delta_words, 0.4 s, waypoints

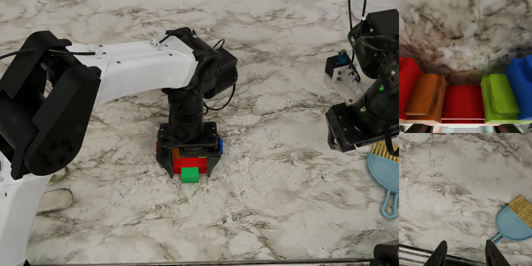R 248 570 336, -5 99 15, 95 0 30, 48. L -16 665 324, 3 93 -37, 100 -2 3, 63. Camera 697, 0 86 52, 100 0 0

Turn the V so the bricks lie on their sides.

R right 0 close 1 L left 5 near 7 tipnear 2 tipleft 2 close 10
